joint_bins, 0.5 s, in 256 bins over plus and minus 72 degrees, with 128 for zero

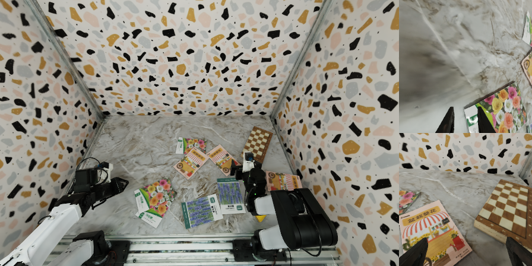R joints 4 87 10 61 2 -2, 354 -287 88, 96 3 -28, 4 -100 5, 95. L joints 7 56 23 -21 22 -20, 249 273 66, 58 -31 -75, 18 -86 49, 27. Camera -57 -59 797, 64 -2 -77, -1 -100 1

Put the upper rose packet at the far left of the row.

128 128 128 128 128 128 255 137 131 127 108 151 132 72
